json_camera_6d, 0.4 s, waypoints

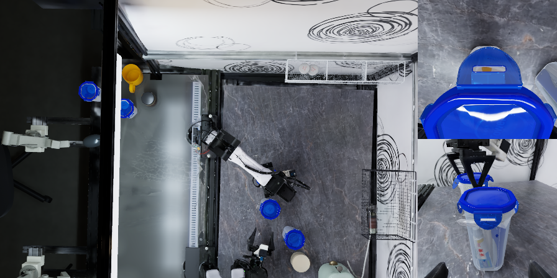R 240 411 1885, 24 -97 8, 97 24 0, 73. L 252 174 1871, 2 2 100, 28 96 -2, 94. Camera 2016, -1 -2 -100
{"right": {"position": [0.240, 0.411, 1.885], "rotation": [0.016, -0.078, -0.997, 0.971, 0.240, -0.003], "gripper": 0.073}, "left": {"position": [0.252, 0.174, 1.871], "rotation": [0.961, -0.278, -0.009, 0.278, 0.960, -0.023], "gripper": 0.094}}

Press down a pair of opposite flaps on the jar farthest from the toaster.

{"right": {"position": [0.240, 0.411, 1.885], "rotation": [0.014, -0.078, -0.997, 0.971, 0.239, -0.005], "gripper": 0.072}, "left": {"position": [0.251, 0.174, 1.871], "rotation": [0.961, -0.278, -0.008, 0.278, 0.960, -0.021], "gripper": 0.070}}
